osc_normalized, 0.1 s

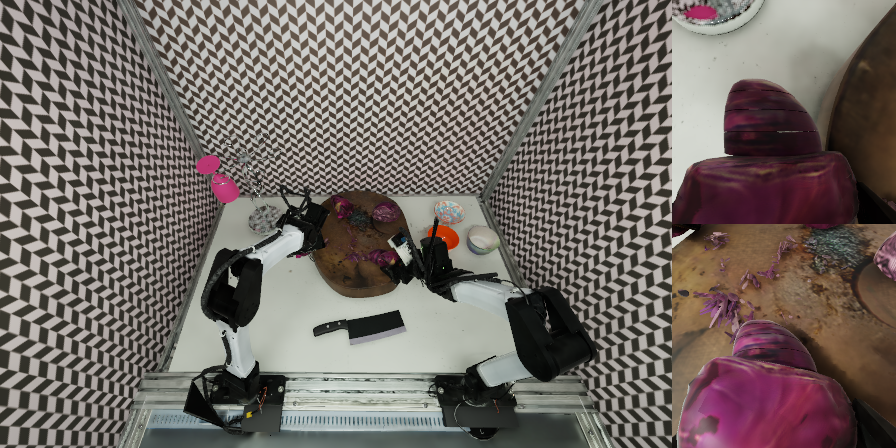R 352 -115 102, 57 57 -59, 70 -71 -1, 83. L 421 184 98, 46 22 -86, 35 -94 -5, 83. Camera -112 46 882, 62 2 -78, 1 -100 -2

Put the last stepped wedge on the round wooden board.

[0.000, 0.000, 0.000, 0.000, 0.000, 0.000, -0.54, -0.004, -0.082, 0.001, -0.003, 0.003, -0.063, -0.55]
